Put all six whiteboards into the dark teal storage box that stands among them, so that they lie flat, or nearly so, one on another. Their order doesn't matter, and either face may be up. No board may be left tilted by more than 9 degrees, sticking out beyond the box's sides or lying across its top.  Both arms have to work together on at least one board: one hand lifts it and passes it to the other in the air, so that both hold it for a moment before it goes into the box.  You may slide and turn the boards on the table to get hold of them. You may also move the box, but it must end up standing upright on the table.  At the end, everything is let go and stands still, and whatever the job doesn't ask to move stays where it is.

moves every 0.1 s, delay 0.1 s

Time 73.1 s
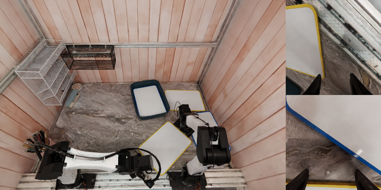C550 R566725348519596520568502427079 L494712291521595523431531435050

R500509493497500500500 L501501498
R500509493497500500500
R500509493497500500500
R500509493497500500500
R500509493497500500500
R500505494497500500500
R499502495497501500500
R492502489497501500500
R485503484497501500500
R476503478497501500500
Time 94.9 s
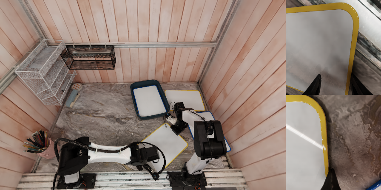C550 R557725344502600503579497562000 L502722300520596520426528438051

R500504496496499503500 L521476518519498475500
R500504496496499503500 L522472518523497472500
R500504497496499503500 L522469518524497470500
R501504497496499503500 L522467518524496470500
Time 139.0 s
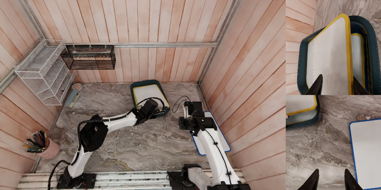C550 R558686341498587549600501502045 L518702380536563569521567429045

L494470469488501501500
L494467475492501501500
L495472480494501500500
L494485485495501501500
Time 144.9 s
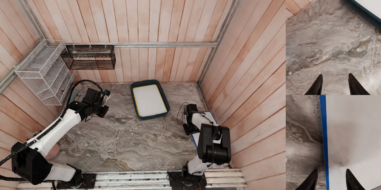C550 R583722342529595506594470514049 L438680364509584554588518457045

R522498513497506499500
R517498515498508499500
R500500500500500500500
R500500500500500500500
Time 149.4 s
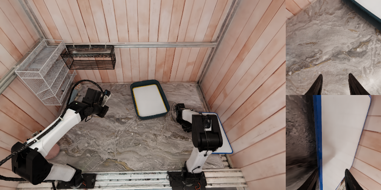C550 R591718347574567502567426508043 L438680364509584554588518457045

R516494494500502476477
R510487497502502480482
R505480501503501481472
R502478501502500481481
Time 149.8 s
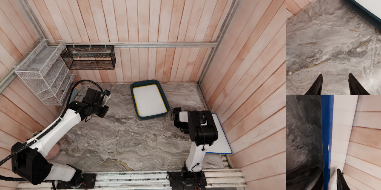C550 R595719345586551501551414504015 L438680364509584554588518457045

R498483500498500487489
R490496497497500497495
R485487497497500500495
R480479497497500501495
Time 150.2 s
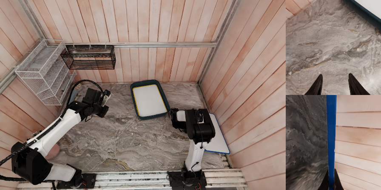C550 R595714346592538502538408502006 L438680364509584554588518457045

R484481497496501501495
R491485496496501500495
R499490493496502499495
R501491493496501499495
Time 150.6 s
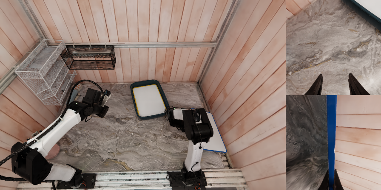C550 R590711347592540503540408502006 L438680364509584554588518457045

R501491495496501499495
R501492496497501499495
R501492497497500499495
R501493497497500498495
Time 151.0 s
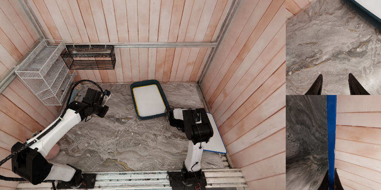C550 R590711346591541501541409502006 L438680364509584554588518457045

R501493498497499498495
R501494499
R501495500
R501496501
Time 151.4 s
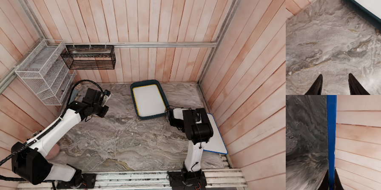C550 R590710345591540500540409504006 L438680364509584554588518457045

R501496501
R501496501
R501496501
R501497501
R501497501
R500498501
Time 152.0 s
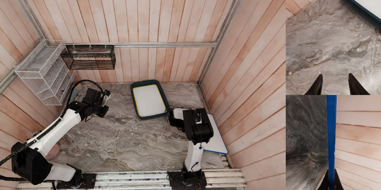C550 R590710345591540500540409505006 L438680364509584554588518457045

hold
hold
hold
R487489504507491499495 L503500498508507503500
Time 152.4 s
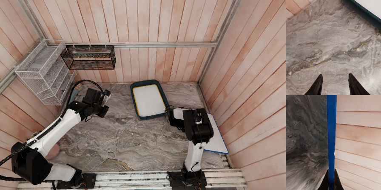C550 R590710345592540500540408506006 L438680364509584554588518457045

R473479508514482500495 L507500495516514505500
R463470510516473500495 L517500486528526508500
R460466514516469501495 L528494480538535510500
R465471515513470500495 L541488478548541512500
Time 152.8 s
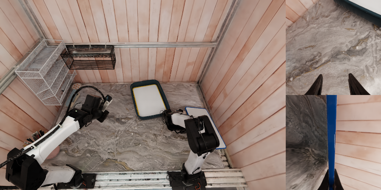C550 R582703345589539522539408504006 L440684359514578561580528446045

R468476516510471500495 L548483479553544512500
R471480518508472499495 L554480477556546511500
R470480519508472500495 L556477475558546510500
R466479521509468501495 L559473471559547509495
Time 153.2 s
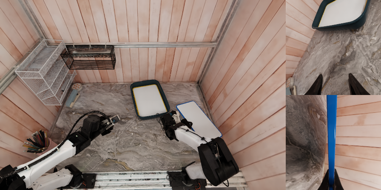C550 R575695346578535551536407509006 L452689349539552576545561435045

R462479523509464503495 L562471466561548508495
R455479523509456502495 L561469465560548507500
R449476524510450501495 L559470462558547506500
R447475523511447500495 L551467466550539503500
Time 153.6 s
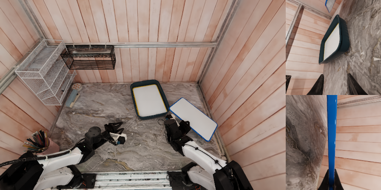C550 R569692346560532573529406517006 L469692340570526567508590457041

R446472522512447500495 L544467469543532500500
R449470520513451501495 L528471477530521498500
R451469517515453502495 L515475486520512496500
R451468515516455503495 L506479492513506496500
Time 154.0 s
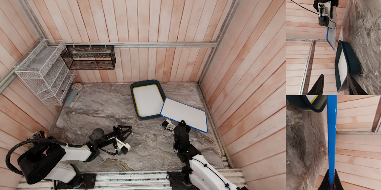C550 R561690349527531591519405526006 L481688334587509548496599488041

R451466512518455503495 L503487494508504497500
R451462510520456504495 L502492495504503498500
R451457508522456504495 L502494495503502498500
R451454506524455504495 L501496497
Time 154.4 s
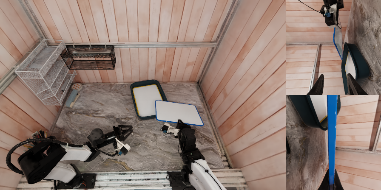C550 R555691351500530596512405529006 L482684333589504546498600496041

R451451503526455503495 L500498498
R450452500527453502495
R449454496527452501495 L499502499
R449456492527450500495 L499503500
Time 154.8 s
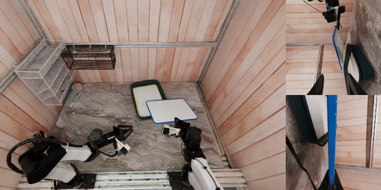C550 R549689354472522593508404526006 L483683333589501545499600498041

R449456489528448499495 L499504500
R452459488529449499495 L499503500
R455461489529450499495 L499503500
R460465490527458499495 L499503500
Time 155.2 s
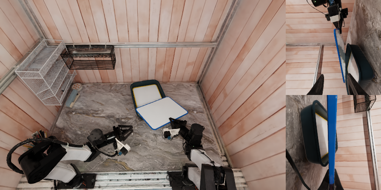C550 R539691356441517579505403525006 L483683333589501545499600498041

R464472488523465499495 L499503500
R473472487521475499495 L499503500
R480473487519480499495 L499503500
R484474488517484499495 L499502500
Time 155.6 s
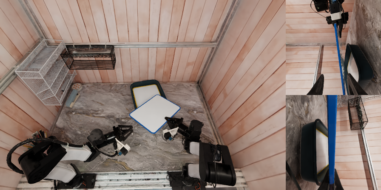C550 R533690356426511566502402519006 L483683333589501545499600498041

R487476490516486499495
R488478491514487499495
R488479491513487499495
R489481491512488499495
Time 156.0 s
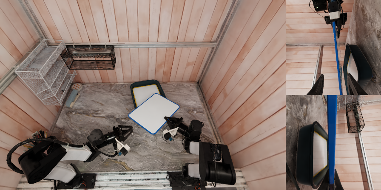C550 R532688356424508564501401514006 L483683332589502545499600498041

R491484491511490500495
R492488491508492500495
R494491493506494500495
R496493495504496500495
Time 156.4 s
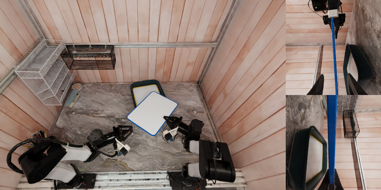C550 R530685355419504559500400507006 L483683332589502545499600498041

R499496497
hold
hold
R502501501
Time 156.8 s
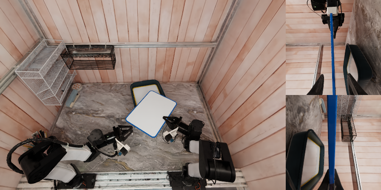C550 R528683353417502556500400503006 L483683332589502545499600498041

R502501502
R502501501
R502501501
R502501501
R501501501
R501502501
R500502500
R500502500
R500502500 L514498505499500500500
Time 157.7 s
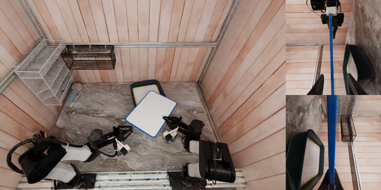C550 R528683353417502556500400503006 L483684332589502545499600497041

L527496510498499501500
L538495516497499501493
L539494521498497500493
L524498517498496500481
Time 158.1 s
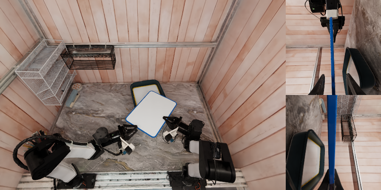C550 R528683353417502556500400504006 L491683334590504543498600496036

L512501511499497501484
L503499506500497500491
L503496505
L503495504
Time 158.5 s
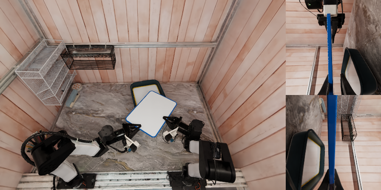C550 R529683353417502556500400504006 L494684337589506545497600493019

L504495503
L504495503501500499482
L503496502501500499482
L501500501500500500494
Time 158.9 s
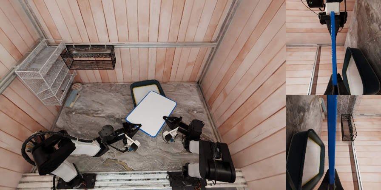C550 R529683353417502556500400504006 L495683337589504546498600494006

hold
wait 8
R500500500500500500523
R500500500500500500523
R500500500500500500518
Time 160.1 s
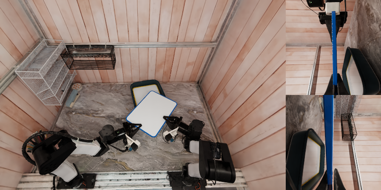C550 R529683354418502557500400504019 L495684338589505546497600494006

L500494499
L500494499
L500494499
R509500494500500500514 L500494499
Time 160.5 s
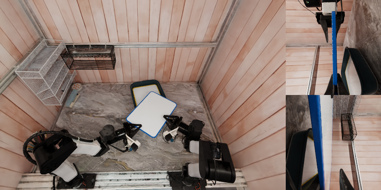C550 R529683354418502557500400504028 L495684338589506546496600494006

R518500487500500500514 L500494499
R527501479500499500511 L500493500
R532502475 L499492501
R525503479487508507500 L500497517498492500496
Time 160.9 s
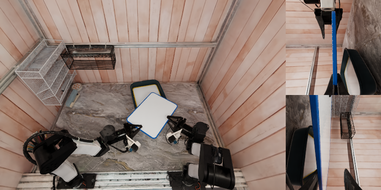C550 R535682350419501559500400502044 L496685337589507545495600493006

R517504484475517514500 L503501532495485503496
R510507489466524521500 L512498551493476503496
R515515499458530525500 L518498563491470504496
R520527505450535530500 L522503568490466504496
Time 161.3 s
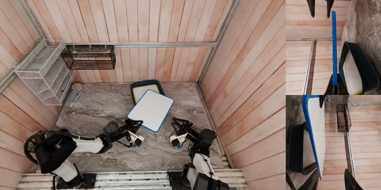C550 R540675344428499570507400506044 L498684346581512557494599488006

R523534507445538532500 L520507568489463505496
R528533507442543533500 L516508563490462505496
R531531505441547533500 L513507557492461504496
R534532501440551532500 L511505546494464502496
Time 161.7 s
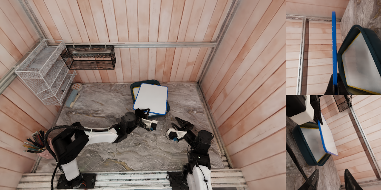C550 R543676344450513585539415536044 L508682366558520579496598479006

R536533497440553530500 L511505539496467501496
R538532494441555528500 L509510527497475499496
R538531491443555527500 L509513518498481498496
R535527487447553525500 L503514510499488499496
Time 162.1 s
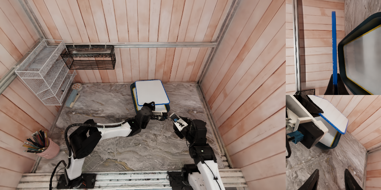C550 R548679345477549584578457546044 L515681377534522591502597476006

R531522484450550523500 L501511505499493499496
R524519482459541519500 L499506503500496499496
R518517481466534516500 L500501503501497498496
R513515480476523510500 L501501503501498498496
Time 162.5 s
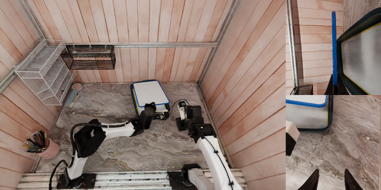C550 R554683344493577563597490522045 L515684379528524593502597475006

R508508483485514506500 L502501502
R505505487491508502500 L502501502
R504503491494504501500 L502500501
R504501494495503500500 L502498501
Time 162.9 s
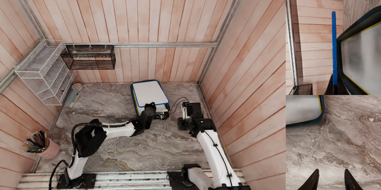C550 R555686340496586550600501505045 L515685379527524593503597474006

R504501495496502499500 L502496500
R504501496497502499500 L502495500
R503501497 L501497500
R502501498
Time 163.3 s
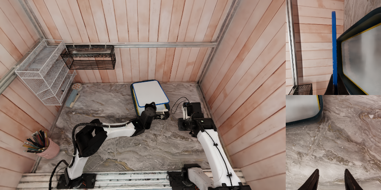C550 R556686339497588548600502503045 L515685379527523594504597475006

hold
hold
hold
hold
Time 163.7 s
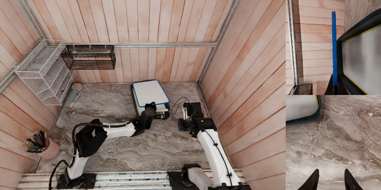C550 R557687338498588547600501503045 L515684379527522594505597476006

L499516500501499499496
L499532501
L497542504
L495548504
L494538505
